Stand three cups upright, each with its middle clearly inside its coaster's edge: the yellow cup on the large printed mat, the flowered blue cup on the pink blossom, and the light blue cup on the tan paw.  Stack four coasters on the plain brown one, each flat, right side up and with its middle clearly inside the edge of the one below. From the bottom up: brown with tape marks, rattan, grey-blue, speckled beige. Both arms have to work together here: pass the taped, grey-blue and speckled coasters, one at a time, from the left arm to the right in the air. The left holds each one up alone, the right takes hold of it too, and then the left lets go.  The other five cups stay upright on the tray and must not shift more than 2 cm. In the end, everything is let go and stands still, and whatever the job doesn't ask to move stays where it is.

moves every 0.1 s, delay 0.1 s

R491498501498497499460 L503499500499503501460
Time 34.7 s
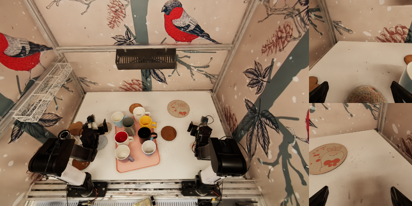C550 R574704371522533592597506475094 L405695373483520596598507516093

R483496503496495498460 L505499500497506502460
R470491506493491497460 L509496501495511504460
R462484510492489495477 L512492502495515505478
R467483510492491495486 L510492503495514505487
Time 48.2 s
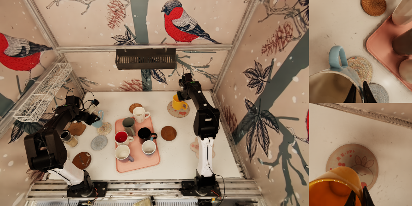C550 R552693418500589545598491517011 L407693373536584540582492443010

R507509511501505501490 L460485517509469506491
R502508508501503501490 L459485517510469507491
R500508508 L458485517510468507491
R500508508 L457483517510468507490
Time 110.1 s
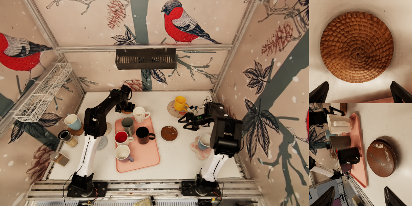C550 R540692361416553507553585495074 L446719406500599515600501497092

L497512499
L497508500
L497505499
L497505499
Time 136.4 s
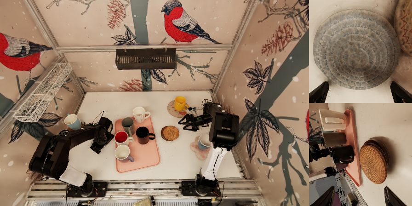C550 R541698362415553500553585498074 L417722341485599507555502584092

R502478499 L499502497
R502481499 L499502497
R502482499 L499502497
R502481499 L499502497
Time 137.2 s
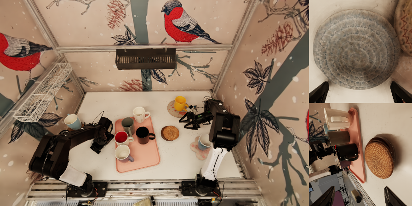C550 R541693362415552498552585496074 L417722341485599507555502584092

R501487499503499499500 L499502497
R501488500503500499500 L499502496
R501488501503500499500 L499502496
R501488501503500499500 L499502496
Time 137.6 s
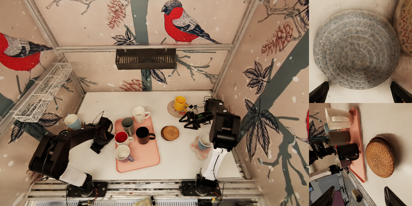C550 R541692361415552498552585496074 L417722341485599507555502584092

R501489501503500499500 L499502497
R501493500 L499502497
R501498500 L499502497
L499502497
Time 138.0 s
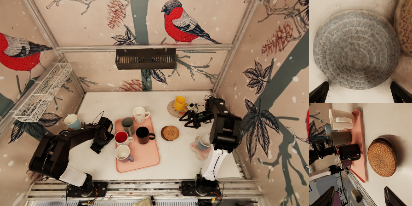C550 R542689361415553500553585499074 L417722341485599507555502584092

L499502497
L499502497
L497500498
L494497499
L492497501
L492497503
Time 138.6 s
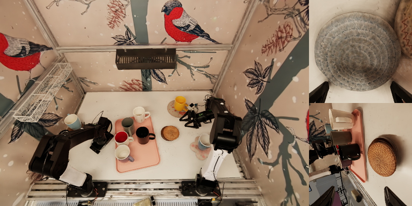C550 R542689361415553500553585499074 L416722341485599507554502584092

L495497502
L495498504
L495498505
L496498505
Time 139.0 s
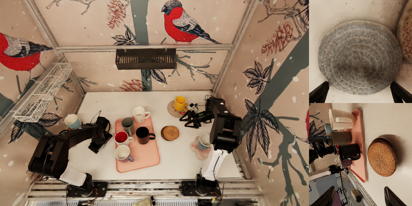C550 R542689361415553500553585499074 L413722342485599507554503584092

L495498506
L495498507
L496498507
L498498506
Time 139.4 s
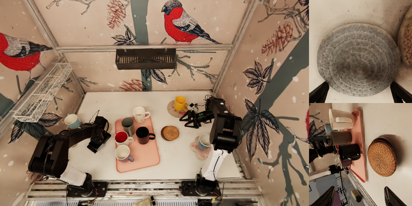C550 R542689361415553500553585499074 L412722342485599506554503584092

L500498505
L500498505
L501498505
L501498505
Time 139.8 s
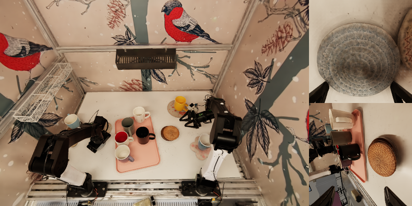C550 R542689361415553500553585499074 L411722342485599506554503584092

L501498504
L501498503501500500495
L500498502501500500495
L500498502501500500493
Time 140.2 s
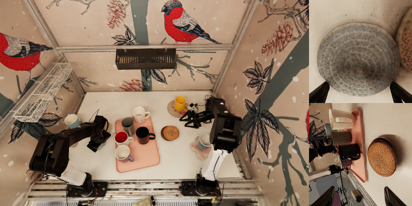C550 R542689361415553500553585499074 L411722343485599506554503584089

L501499502
L500499501
hold
hold
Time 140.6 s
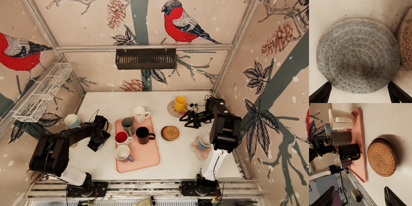C550 R542689361415553500553585499074 L411722343485599506554503584084

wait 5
L500499500500500500508
L500499500500500500508
L500499500500500500505
hold
hold
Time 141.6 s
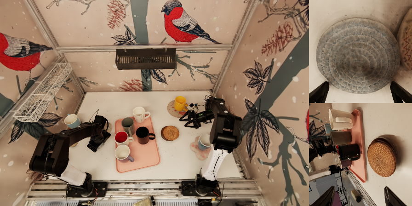C550 R542689362415553500553585499074 L411722343485599506554503584092

hold
L501499502500497500500
L501499503500493500500
L501499503500489500500
L500501501499485500500
L498504499498487500500
L497505497497490500500
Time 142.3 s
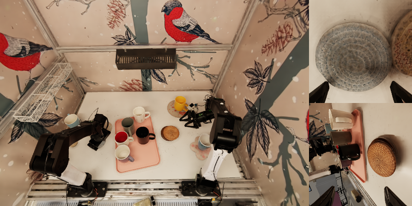C550 R542689362415553500553585499074 L412720346485599508547500588092

L494506497497493500500
L491505498497495500500
L493506498497497500500
L496505497497498500500
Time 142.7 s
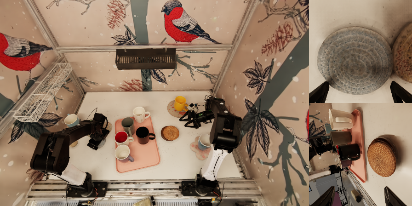C550 R542689362415553500553585499074 L410720347485599507541500591092

L500505496497499500500
L500505497497499500500
L500505497497500500500
L500505497497500500500
L500505496497500500495
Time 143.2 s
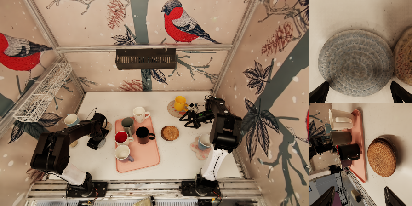C550 R542689362415553500553585499074 L409721347485599506541500591092

L500504496498499500495
L500503497498500500494
L500503498
L500503498
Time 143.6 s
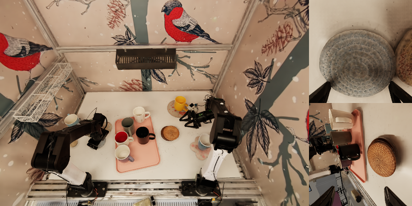C550 R542689362415553500553585499074 L409721346484599505541502591086

L500503498
L500503498
L500503498
L500503498
L500503498
L500503498
L500503498
L500503498
L501503498
L500503498
L500503498
L503500497500500500508
L505498496500501500508
L509499493500503500505
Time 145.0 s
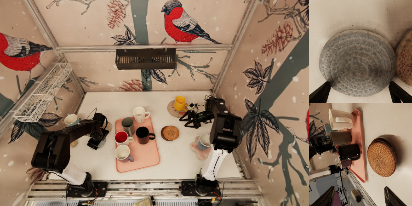C550 R542689362415553500553585499074 L409721346484599505541502591089

L511500490499504500500
L510503490499504500500
L507506491
L504504493
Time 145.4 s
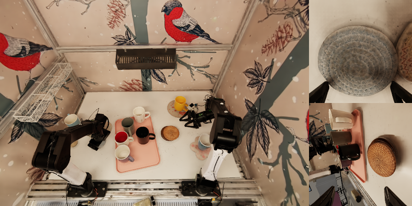C550 R542689362415553500553585499074 L411722345484599504543503590092

L504503495
L502501496
L499500497
L497499498
L496499500
L494499501
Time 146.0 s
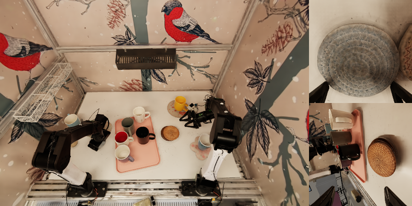C550 R542689362415553500553585499074 L411722345484599504544504590092

L493499502
L496499502
hold
hold
